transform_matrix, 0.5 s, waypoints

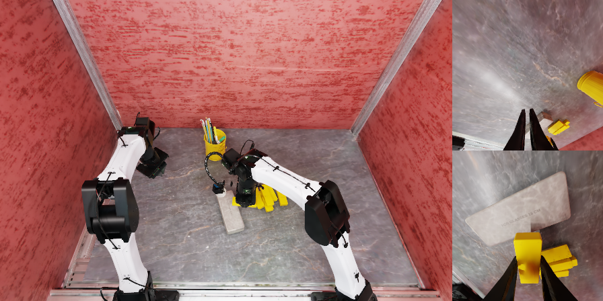R 318 -7 78, 1 0 -100, 100 -8 1, 29. L 404 306 129, 13 -11 -99, 82 -55 17, 5. Camera -103 68 888, 63 -1 -78, 1 -100 1
right matrix: 0.078 0.997 0.010 0.318 0.997 -0.078 -0.004 -0.007 -0.003 0.011 -1.000 0.078; gripper: 0.029
left matrix: 0.560 0.818 0.133 0.404 0.829 -0.550 -0.107 0.306 -0.015 0.170 -0.985 0.129; gripper: 0.005

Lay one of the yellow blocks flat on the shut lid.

right matrix: -0.252 0.968 0.000 0.292 0.967 0.252 -0.020 0.033 -0.019 -0.005 -1.000 0.076; gripper: 0.022
left matrix: 0.566 0.813 0.137 0.403 0.824 -0.557 -0.103 0.305 -0.008 0.172 -0.985 0.129; gripper: 0.003
